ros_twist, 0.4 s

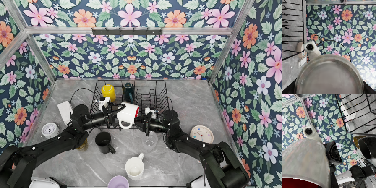R 283 -24 213, 26 96 -6, -33 3 -94, 8. L 305 17 251, 35 -94 -3, 1 -2 100, 84. Camera -115 -57 900, 63 -1 -78, -1 -100 1

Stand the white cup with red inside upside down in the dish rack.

right_twist: {linear: {x: 0.003, y: -0.002, z: 0.002}, angular: {x: -0.01, y: -0.02, z: 0.01}}
right_gripper: {position: 0.034}
left_twist: {linear: {x: 0.000, y: 0.000, z: -0.001}, angular: {x: 0.00, y: 0.00, z: 0.00}}
left_gripper: {position: 0.043}
